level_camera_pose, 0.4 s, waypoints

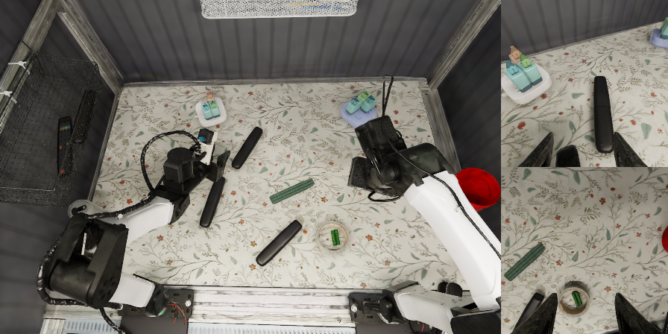R 244 677 279, 10 94 32, 96 0 -28, 55. L -143 756 413, 43 42 80, 88 1 -48, 54. Camera 868, -6 90 43, 100 6 0
R561669320510594532596500472055 L464689353543542580588501452054

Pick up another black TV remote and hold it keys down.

R561669320510594532596500472056 L476702358547541579586500449053
